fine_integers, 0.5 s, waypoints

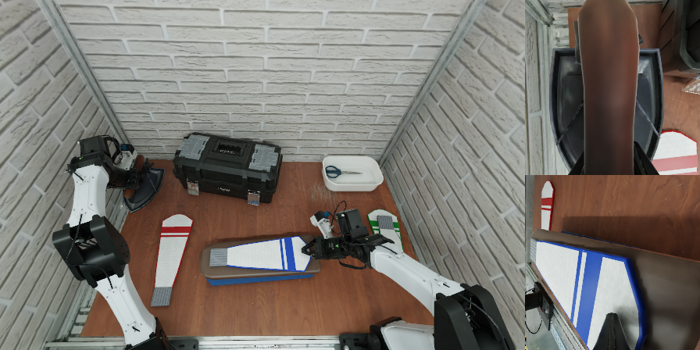R 258 -124 96, 20 70 -68, 22 -71 -67, 0. L 495 464 167, 47 -7 -88, -10 -100 3, 27. Camera -44 44 864, 63 -4 -78, -3 -100 2
25788,-12446,9629,-23413,-1629,-3408,0,49536,46382,16680,29952,-1347,7583,2702

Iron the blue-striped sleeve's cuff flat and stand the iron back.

25282,-12944,8567,-23813,-1418,-3022,0,51910,46059,14200,30023,-1495,7897,0
